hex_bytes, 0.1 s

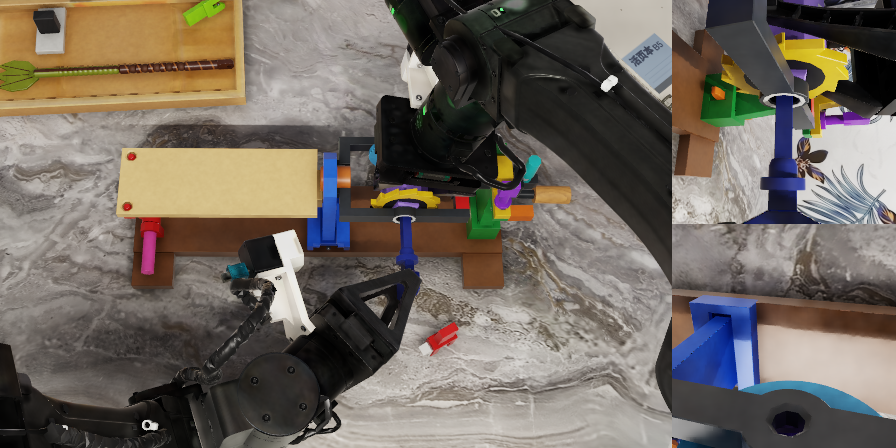R 80 724 326, -25 97 -2, 97 25 -1, 40. L 71 720 221, 68 19 71, 27 -96 0, 35. Camera 834, 2 93 36, 100 -3 0

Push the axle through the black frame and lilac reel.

800800800800800800989812805816800800800AD1
